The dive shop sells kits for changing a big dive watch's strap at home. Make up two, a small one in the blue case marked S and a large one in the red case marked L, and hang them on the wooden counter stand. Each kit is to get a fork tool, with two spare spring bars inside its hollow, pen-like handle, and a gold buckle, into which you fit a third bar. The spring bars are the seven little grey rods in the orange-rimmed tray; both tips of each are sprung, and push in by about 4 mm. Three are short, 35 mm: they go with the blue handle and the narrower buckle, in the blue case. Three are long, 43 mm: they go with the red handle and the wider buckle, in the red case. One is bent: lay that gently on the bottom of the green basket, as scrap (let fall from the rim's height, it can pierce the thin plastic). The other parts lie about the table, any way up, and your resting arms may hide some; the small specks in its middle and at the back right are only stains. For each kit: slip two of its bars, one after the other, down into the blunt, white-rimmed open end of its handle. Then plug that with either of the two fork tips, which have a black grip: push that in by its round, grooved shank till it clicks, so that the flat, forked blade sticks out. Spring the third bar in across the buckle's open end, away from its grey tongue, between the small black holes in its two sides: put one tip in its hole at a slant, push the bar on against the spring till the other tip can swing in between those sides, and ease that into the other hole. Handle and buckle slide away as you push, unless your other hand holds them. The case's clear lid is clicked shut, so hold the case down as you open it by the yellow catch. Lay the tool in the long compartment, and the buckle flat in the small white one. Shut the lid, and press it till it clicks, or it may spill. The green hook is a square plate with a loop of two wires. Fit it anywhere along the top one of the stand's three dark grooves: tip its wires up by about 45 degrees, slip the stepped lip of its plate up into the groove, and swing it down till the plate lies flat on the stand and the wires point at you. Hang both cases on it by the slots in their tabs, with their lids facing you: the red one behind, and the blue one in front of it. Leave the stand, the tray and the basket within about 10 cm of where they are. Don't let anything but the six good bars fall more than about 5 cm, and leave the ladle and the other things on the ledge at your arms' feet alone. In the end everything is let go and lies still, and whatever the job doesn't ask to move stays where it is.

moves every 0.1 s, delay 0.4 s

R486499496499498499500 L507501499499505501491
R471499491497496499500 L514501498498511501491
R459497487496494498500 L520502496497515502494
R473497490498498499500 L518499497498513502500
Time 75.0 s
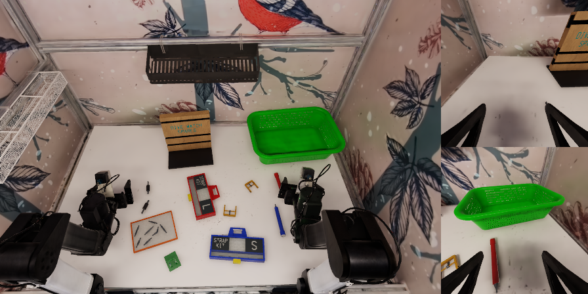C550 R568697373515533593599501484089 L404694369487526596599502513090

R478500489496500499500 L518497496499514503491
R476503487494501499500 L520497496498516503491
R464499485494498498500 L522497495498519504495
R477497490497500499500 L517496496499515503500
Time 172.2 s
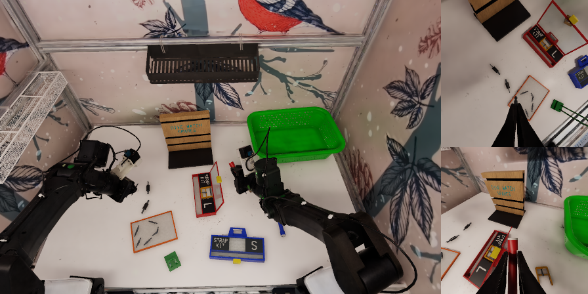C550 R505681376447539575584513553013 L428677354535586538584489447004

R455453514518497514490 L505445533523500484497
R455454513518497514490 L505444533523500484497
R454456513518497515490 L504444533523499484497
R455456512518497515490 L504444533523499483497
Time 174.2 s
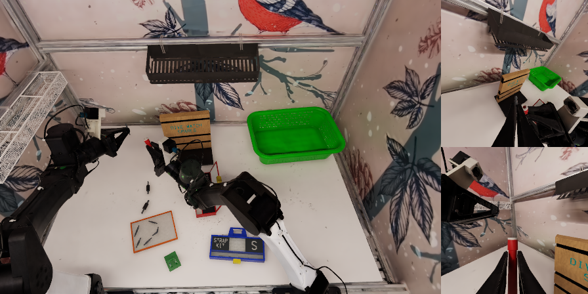C550 R434663388425470560561507579013 L424645388557517581581470449004

R488485494506499505490 L505480499509502498497
R492485494505499504490 L505484499509502499497
R494486494504499504490 L505487498508502499497
R496486494504500504490 L505492498507502500497
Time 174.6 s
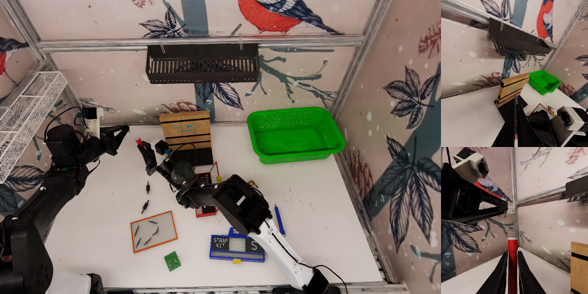C550 R428662389426464557559505580013 L424644389557512581580470449004

R496486494504500504490 L505494497506502500497
R496487494503500503490 L505495498506502500497
R496487494503500503490 L504492498506502500497
R497488495503500503490 L504489499506502500497
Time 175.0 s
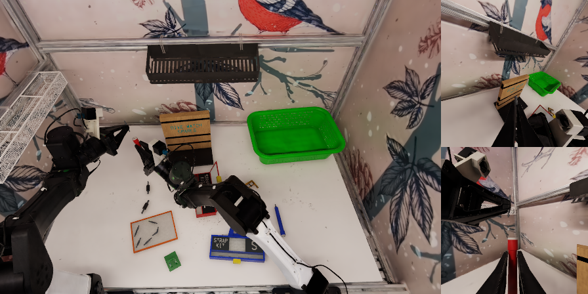C550 R427662389426462556559505581013 L424644389557510582580470448004

R498491497502500502490 L504487499507502500497
R500496500 L504486499506502500497
R501501502 L504487499506502500497
R501502502 L504487499506502500497
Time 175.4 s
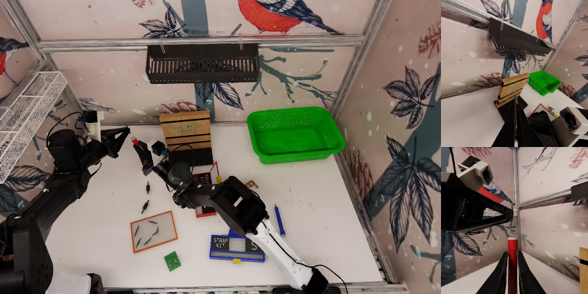C550 R425659387426460554558504582013 L424646388557510582580470448004

R501502502 L504488499505501500497
R501502502 L503491499504501500497
R501502502 L503494499
R501502502 L502496499
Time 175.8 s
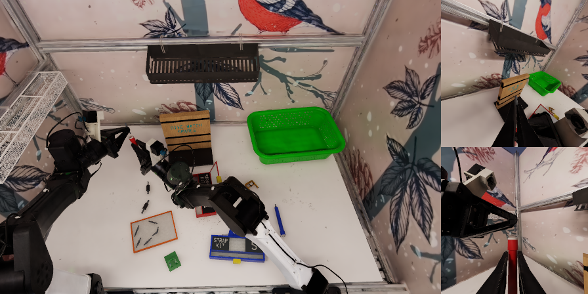C550 R425658387427458554558504582013 L424645388557508582580472447004

R501502501 L501498499
R501502502
R501502501
R501502501
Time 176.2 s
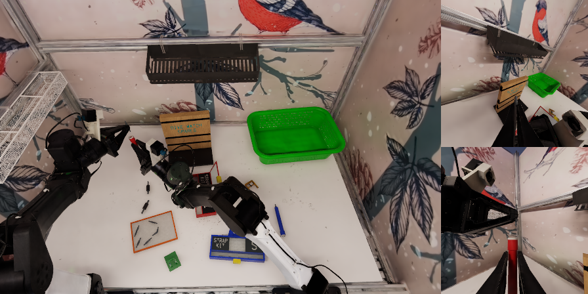C550 R425658387427458554558504582013 L425643388558506581580473446004

R501502501
R501502501
R501502501
R500502501
R500502501
R500502501
R500502501
R500502500
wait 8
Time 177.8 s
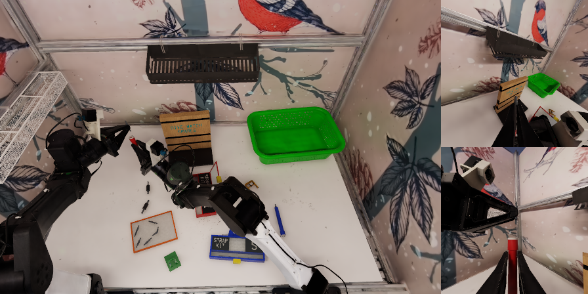C550 R425658387427459554558504582013 L425643388558505581579473445004

L499504499
L498507499500500499497
L497508499
L497507499
L498505499502501499497
L497505499503501498497
L496504500
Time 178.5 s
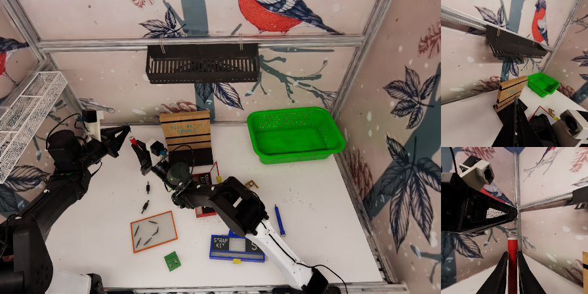C550 R425659387426459554558504582013 L425645387558507581579472446004

L496502502
L496500503
L496501504
L496503504
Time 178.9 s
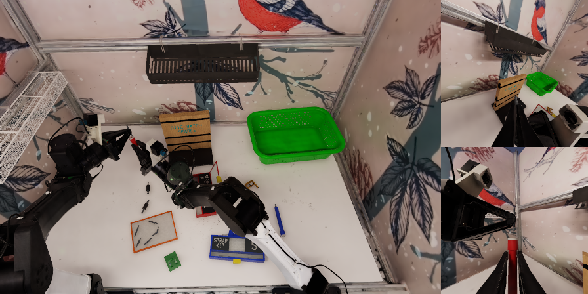C550 R425659387426459554558504582013 L426647386559505580578471445004

L496503504
L497504504
L498505503
L499503502
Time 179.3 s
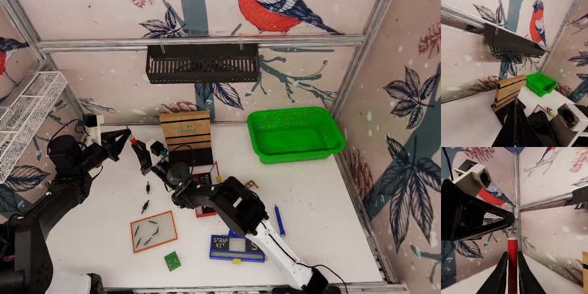C550 R425659387426459554558504582013 L425645386559504580578472444004

hold
hold
hold
L500503499
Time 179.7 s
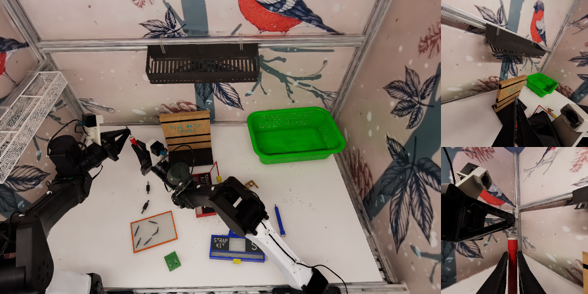C550 R425659387426459554558504582013 L425646387559503581578472444004

L500506498499499499497
L501508498
L501508498
L501506499
L502507500
L502507500
